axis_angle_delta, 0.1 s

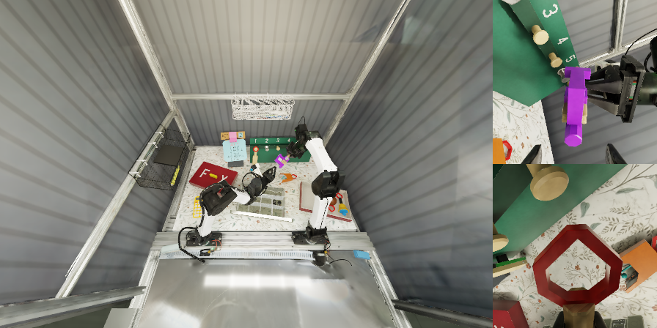R 453 -229 208, 32 20 -93, -55 -76 -35, 17. L 352 -111 191, 77 -63 12, -31 -20 93, 46. Camera -147 49 897, 61 1 -79, -1 -100 -2

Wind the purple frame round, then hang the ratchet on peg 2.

right position: 1.0 1.3 2.1; rotation: 0.56 -0.82 -0.13 3.7; gripper: 0.0
left position: 0.1 0.1 0.6; rotation: -0.82 0.53 -0.22 11.4; gripper: 4.6
